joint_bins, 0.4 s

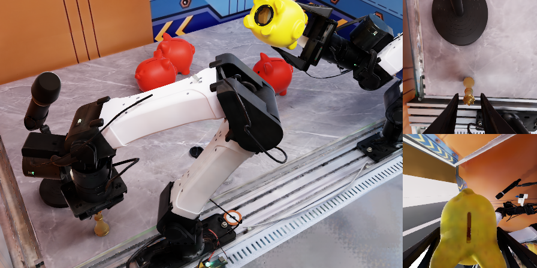R joints 45 66 12 83 -19 120, 176 -50 308, 34 81 48, -11 54 -83, 94. L joints 58 61 40 -61 14 54, 125 434 72, 27 0 -96, 6 -100 1, 39. Camera -416 520 712, 64 -39 -66, -52 -86 0

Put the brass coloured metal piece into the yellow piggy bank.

128 128 128 128 128 128 143 128 130 129 128 128 128 26
